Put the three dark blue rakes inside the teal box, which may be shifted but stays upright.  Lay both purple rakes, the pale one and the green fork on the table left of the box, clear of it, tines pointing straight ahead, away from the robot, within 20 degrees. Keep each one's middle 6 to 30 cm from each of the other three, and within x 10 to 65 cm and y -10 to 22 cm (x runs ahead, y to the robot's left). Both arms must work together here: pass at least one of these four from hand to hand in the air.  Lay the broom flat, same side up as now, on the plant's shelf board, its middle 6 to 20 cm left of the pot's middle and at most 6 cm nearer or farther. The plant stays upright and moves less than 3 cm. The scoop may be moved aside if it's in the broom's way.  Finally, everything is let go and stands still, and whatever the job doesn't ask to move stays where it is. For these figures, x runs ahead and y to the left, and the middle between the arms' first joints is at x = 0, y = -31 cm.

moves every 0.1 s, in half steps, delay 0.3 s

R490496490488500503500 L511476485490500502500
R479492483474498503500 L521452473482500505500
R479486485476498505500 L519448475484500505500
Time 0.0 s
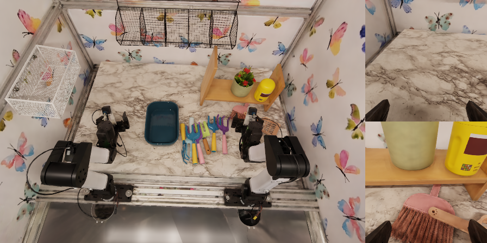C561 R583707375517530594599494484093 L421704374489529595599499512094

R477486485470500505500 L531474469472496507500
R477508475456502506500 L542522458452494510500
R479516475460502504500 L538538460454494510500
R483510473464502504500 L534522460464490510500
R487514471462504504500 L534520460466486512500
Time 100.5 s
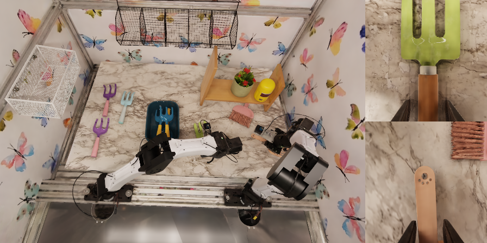C561 R602715344480590538548475584033 L533724339491589545598500519043

R487536479496496502519 L490510508500502504494
R489528484496496504519 L490510508500502504494
R492518490496498504513 L488510509498502504488
R489518488494498504500 L486510507498500506488
R487520487494500506500 L484510505498500506488
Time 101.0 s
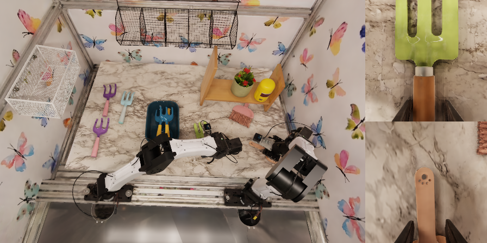C561 R601720337478590537546476586045 L534725340493588546598498519040

R487520487494500506500 L480510503496500508488
R487518487494500506500 L480510501496500508488
R492514490494500504500 L482510499496498508488
R496506496 L484510497496498508494
R498502498 L486510497496498506494
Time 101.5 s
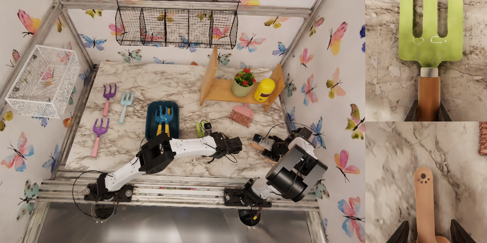C561 R600721337477590537545477586051 L534725341494588547598497518023

R498482498 L486492497496498506494
R498464498 L486474497496498506504
R498452500 L484444497496498506500
R502440508504500496500 L490416496
R502442508 L506396498
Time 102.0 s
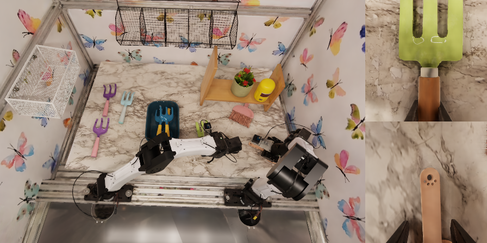C561 R599722336475590535545479587051 L534725341493588547598498518023

R500456508 L510378500505502488500
R498468510502500498500 L502370498505502486500
R499474514 L494362500507502486500
R498478536510498492494 L506372502509502480500
R501480560517496485494 L518390503511502477500
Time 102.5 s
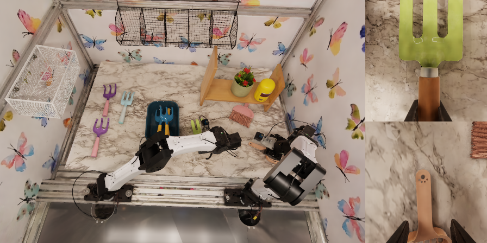C561 R600715336476590536545477586051 L528720341484589543598508519023

R504484586527496479488 L524414503511502477500
R510488600533498475488 L528430503509502480500
R512494600531500475490 L530434503511502477500
R514500599531500475488 L532434503511502477500
R519502605533502473488 L528442503509502480500
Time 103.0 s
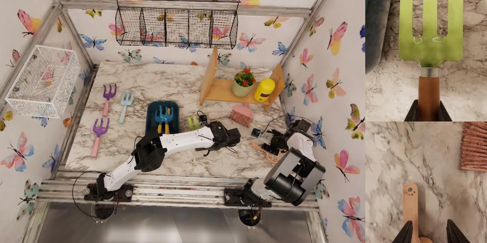C561 R598714342478589539541472587042 L524710341482589542598511519023

R521500601533502473492 L522452505509500482500
R521494607535502470488 L514474501506500490500
R523490609537502470489 L508494500
R521488605535502472493 L506508500
R520486579529504477500 L502510500
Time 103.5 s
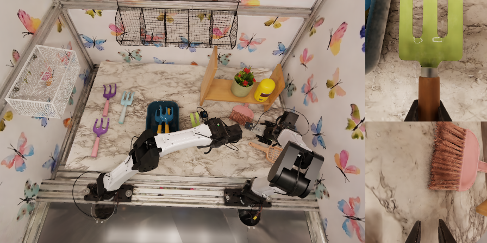C561 R597717360486583554531452582020 L526702342490589544598502519023

R519482571527506479495 L502512502
R519478565525506481495 L500512502
R515484561523504483495 L500514500
R514484555521504485500 L500514500
R514480551519504485500 L500514500
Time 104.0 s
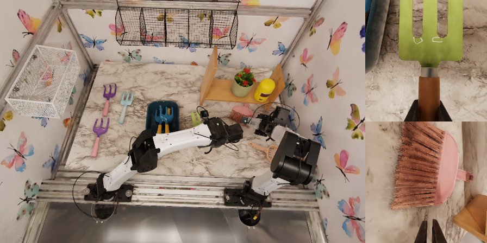C561 R597718373493576565523438575006 L527700341491589545598500519023

R514476547519504487500 L500514500
R512476546517504487500 L498508500
R512476546517504487500
R512476546517504487500
R512474544518504489500
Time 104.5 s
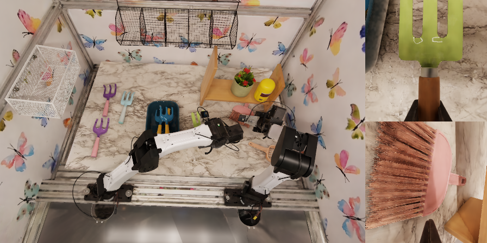C561 R598719379496572569519433571000 L527702342490589545598501519023

R514472539516504489500
R514470535514504491500
R511470532514504491500
R511470532512504491500
R511472530512504491500
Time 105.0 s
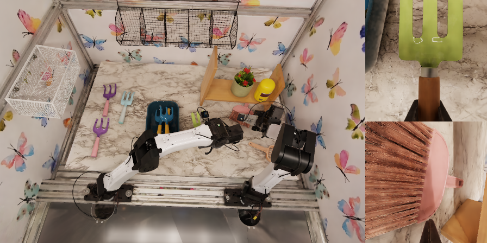C561 R598720381497570571517430569000 L527702342490589545598501519023

R511474528512504493500
R509476524510504494500
R507486516506504498500
R504492508
R502498502
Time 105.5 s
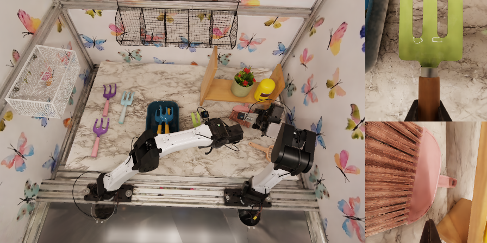C561 R598718384499568573516428567000 L527702342490589545598501519023

hold
hold
hold
hold
R500508510 L470494497500502498500
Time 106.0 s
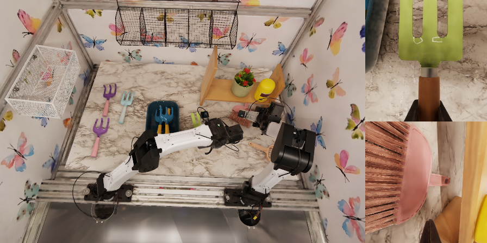C561 R599716386501566575516426565000 L527703341490589545598502519023

R501514522 L442492495500504498500
R501516532 L424482493502506498500
R500512536 L432462501503506488500
R500510538 L436460507505508486500
R500510538 L434472507503508488500
R500510534 L432480505504508492500
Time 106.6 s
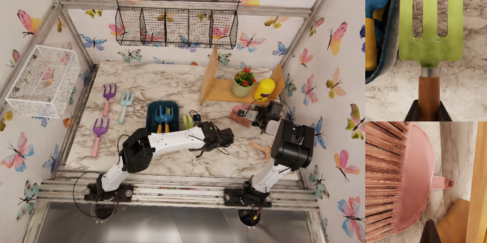C561 R599719388501567574517427566000 L517706339485589544598508518023

R499510530 L432484503502510492500
R499508526 L432484501502510492500
R501510520 L432482501502510492500
R499510516 L432482501502510492500
R499512512 L432486499500510494500
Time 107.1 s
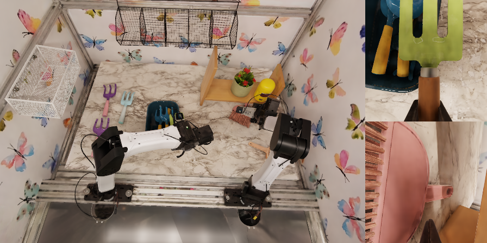C561 R599722395501567574517427566000 L498701338489589545599504515023

R498512510 L430490497500510494500
R498512510 L430492497498512494500
R498510510 L432492497498512494500
R498506508 L440492499498512496500
R498504504 L448494498498512496500
